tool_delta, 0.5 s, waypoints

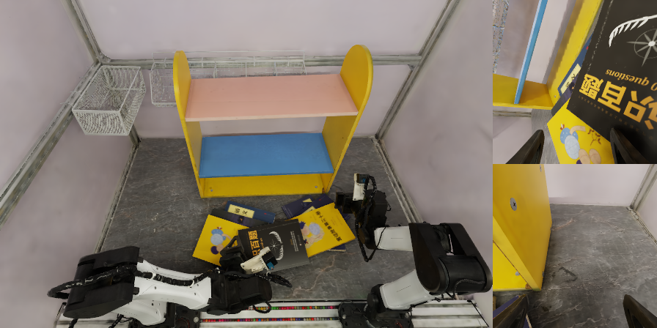R 380 786 524, 4 40 92, 100 -5 -2, 92. L -18 770 309, 11 37 92, 41 83 -39, 65. Camera 872, 0 77 64, 100 0 0

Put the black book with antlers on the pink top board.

L544603455503512562499
